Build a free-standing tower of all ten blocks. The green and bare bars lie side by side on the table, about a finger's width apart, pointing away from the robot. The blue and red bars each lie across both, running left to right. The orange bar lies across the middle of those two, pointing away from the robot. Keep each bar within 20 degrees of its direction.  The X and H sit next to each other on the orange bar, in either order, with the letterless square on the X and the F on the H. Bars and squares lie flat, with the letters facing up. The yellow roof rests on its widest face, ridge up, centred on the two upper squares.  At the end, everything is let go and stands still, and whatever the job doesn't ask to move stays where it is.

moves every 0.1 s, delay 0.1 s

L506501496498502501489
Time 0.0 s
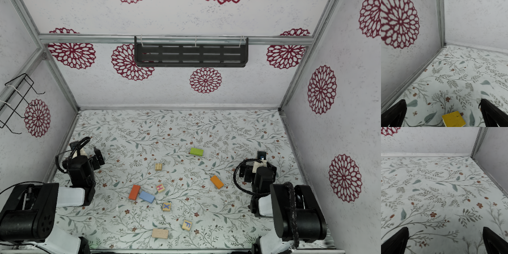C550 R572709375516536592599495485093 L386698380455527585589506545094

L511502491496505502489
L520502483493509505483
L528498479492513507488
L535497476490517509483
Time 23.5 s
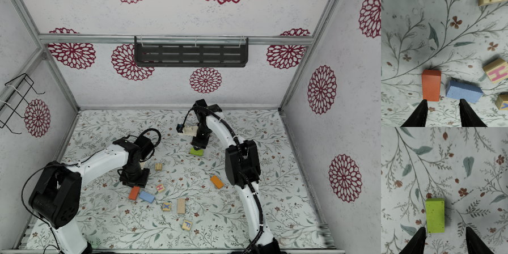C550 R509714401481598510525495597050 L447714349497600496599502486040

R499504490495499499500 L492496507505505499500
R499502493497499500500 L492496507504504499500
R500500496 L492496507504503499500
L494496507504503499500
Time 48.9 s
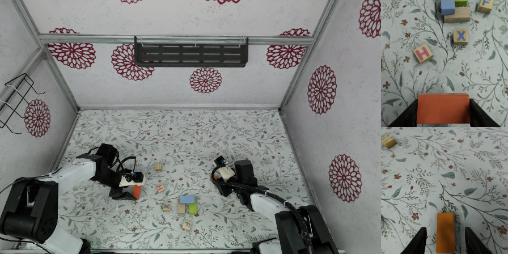C550 R529714359454568557578500562048 L449712342561579498496500400060

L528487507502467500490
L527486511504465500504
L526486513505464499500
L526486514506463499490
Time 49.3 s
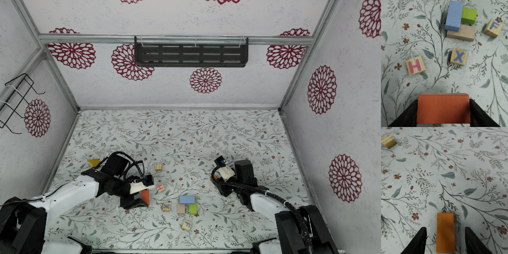C550 R529714359454568557578500562048 L458712336558581509520496402060

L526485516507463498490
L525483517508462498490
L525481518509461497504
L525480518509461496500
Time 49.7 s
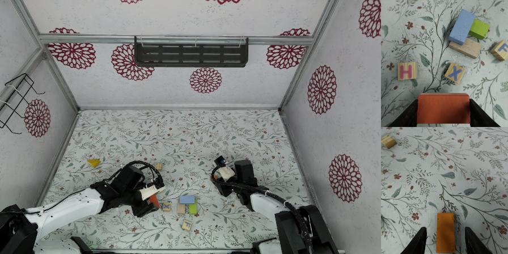C550 R529714359454568557578500562048 L466713332550584522545497411060

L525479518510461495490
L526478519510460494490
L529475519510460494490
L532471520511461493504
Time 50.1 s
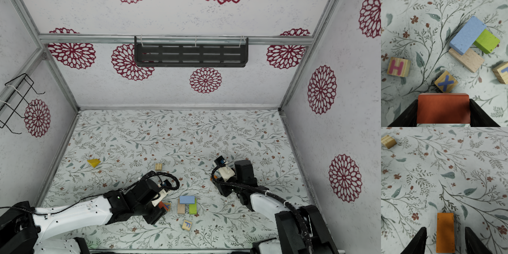C550 R529714359454568557578500562048 L473715329537586535567500426060

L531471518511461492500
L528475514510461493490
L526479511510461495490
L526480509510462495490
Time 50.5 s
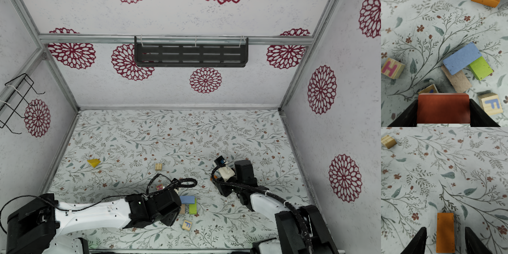C550 R529714359454568557578500562048 L484713328526585547586502449060

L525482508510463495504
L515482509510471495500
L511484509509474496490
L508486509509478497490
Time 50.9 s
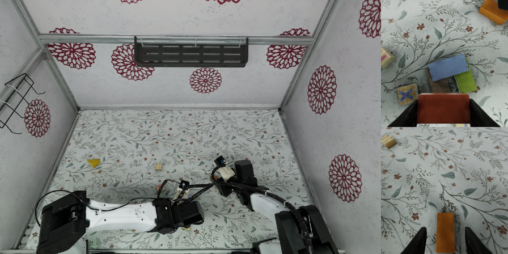C550 R529714359454568557578500562048 L492713327512584553596503474060

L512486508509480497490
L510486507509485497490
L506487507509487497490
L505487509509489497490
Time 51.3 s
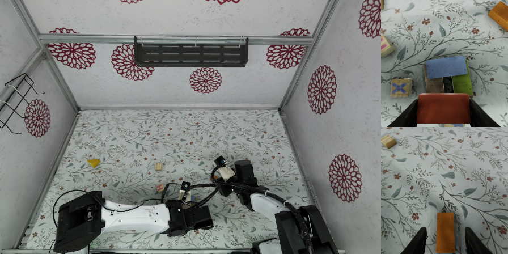C550 R529714359454568557578500562048 L495715326503584554599503489060

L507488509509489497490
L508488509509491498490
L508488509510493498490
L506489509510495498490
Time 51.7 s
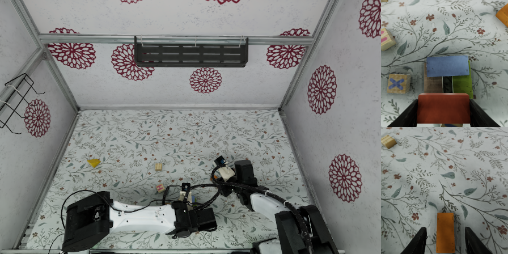C550 R529714359454568557578500562048 L496717325499584554600504496060

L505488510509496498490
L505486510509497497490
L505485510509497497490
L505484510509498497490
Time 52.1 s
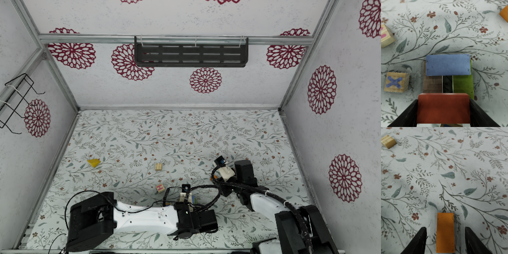C550 R529714359454568557578500562048 L496718325497584554600504498060

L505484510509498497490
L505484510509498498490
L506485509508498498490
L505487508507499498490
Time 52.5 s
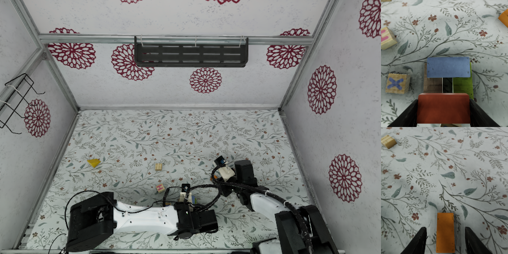C550 R529714359454568557578500562048 L496717326498582557600503500060

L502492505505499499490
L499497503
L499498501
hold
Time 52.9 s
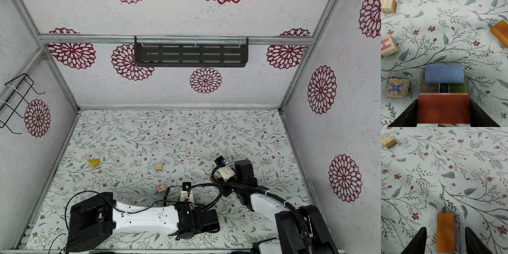C550 R529714359454568557578500562048 L497714328498579561600502501060

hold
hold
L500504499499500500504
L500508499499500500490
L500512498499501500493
